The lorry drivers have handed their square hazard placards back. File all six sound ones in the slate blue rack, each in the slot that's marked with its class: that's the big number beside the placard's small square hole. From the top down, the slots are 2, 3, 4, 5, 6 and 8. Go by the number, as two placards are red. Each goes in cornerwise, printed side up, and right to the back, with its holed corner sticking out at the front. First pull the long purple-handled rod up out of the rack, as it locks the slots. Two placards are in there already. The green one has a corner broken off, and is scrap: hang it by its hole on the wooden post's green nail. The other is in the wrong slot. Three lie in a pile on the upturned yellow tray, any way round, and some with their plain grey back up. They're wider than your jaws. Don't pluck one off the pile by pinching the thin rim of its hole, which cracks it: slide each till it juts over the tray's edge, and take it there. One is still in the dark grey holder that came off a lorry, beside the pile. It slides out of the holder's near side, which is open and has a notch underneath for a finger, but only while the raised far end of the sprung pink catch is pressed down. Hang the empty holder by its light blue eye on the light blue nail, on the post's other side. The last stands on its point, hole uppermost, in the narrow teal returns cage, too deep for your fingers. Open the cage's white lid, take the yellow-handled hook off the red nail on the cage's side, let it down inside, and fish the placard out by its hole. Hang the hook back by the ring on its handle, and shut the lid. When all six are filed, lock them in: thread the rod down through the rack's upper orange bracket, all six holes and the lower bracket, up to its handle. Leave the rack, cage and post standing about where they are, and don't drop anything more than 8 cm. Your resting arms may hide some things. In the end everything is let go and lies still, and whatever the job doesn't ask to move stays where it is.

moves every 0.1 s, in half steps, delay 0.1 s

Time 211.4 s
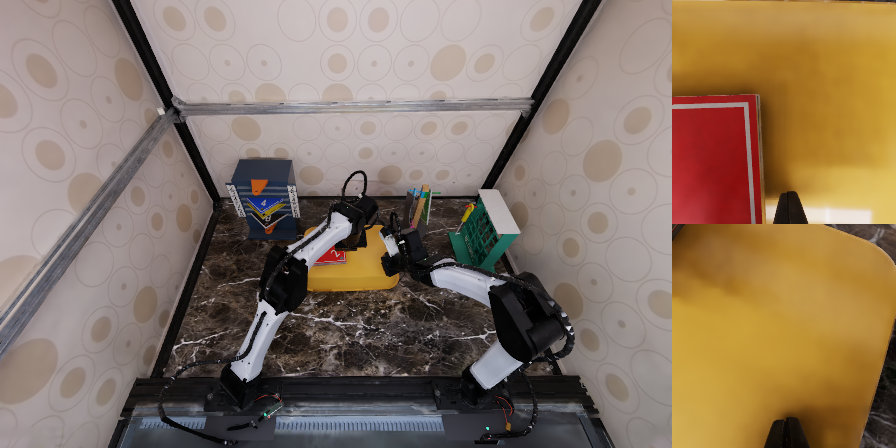C551 R537698377471574561590500544000 L508697387499595530600500504000

R503518487491498496500
R501516487493498498500
R501516489493498498500
R501516489493498498500
R503516489493498498500
R503516489493498498500
R501516487493498498500
R501516487493498498500
R503516487493498498500
R503516487493498498500
R503516487493500498500 L492502500
R503516487493500498500 L484502500500502500500
R503518487493498498500 L477502500
R503518487493498498500 L474498503
R503518487493498498500 L473496507
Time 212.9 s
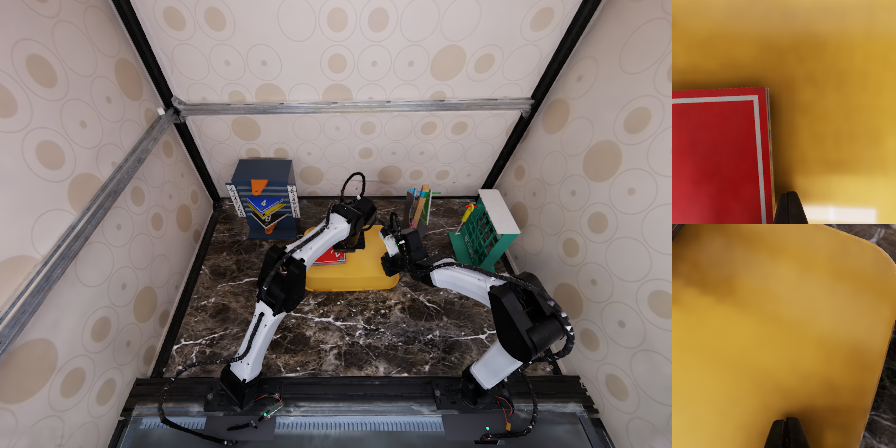C551 R537698377471574561590500544000 L505697386499596530600501503000

R503518487491498496500 L472498505
R503518487491498496500 L469502502
R503518487493500498500 L468504498
R503516489493500498500 L477506500
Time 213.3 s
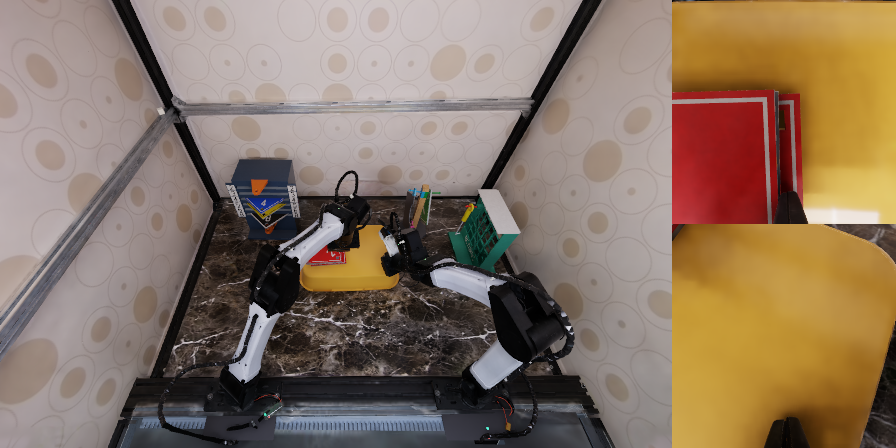C551 R537698377471574561590500544000 L501697387499595531600500503000

R503516489493498498500 L488506501
R503518487493500498500 L504504501
R503516489493500498500 L514504496496498499500
R503516489493500498500 L516494498
